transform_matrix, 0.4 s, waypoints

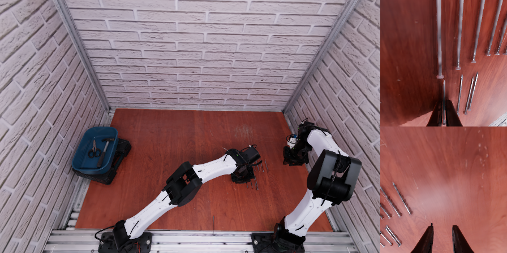R 327 -432 76, -1 1 -100, -27 -96 0, 22. L 263 -227 14, -1 -44 -90, 1 -90 44, 4. Camera -106 74 887, 63 -2 -78, 0 -100 3
right matrix: 0.962 -0.273 -0.015 0.327 -0.273 -0.962 0.008 -0.432 -0.016 -0.003 -1.000 0.076; gripper: 0.022
left matrix: 1.000 0.013 -0.011 0.263 0.007 -0.898 -0.440 -0.227 -0.015 0.440 -0.898 0.014; gripper: 0.004

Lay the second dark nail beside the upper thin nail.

right matrix: 0.965 -0.263 -0.017 0.326 -0.263 -0.965 0.009 -0.432 -0.019 -0.004 -1.000 0.076
left matrix: 1.000 0.003 -0.010 0.258 -0.002 -0.892 -0.451 -0.232 -0.010 0.451 -0.892 0.034; gripper: 0.022
